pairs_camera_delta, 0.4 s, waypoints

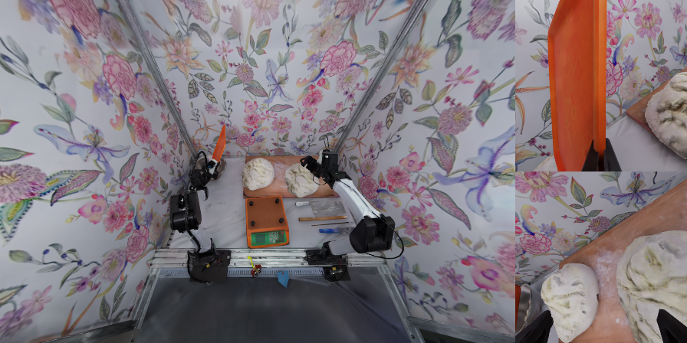R 295 -41 851, -24 -28 93, 78 51 35, 92. L -249 -51 903, 45 -72 53, 83 56 5, 3. Camera 893, 0 -63 -78

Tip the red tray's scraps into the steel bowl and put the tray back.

R: position x=+0 y=+0 z=+0 rotation rx=+0.0 ry=-0.2 rz=+0.3 grip=+1 | L: position x=+60 y=+48 z=-52 rotation rx=+1.3 ry=-11.7 rz=+9.5 grip=-3
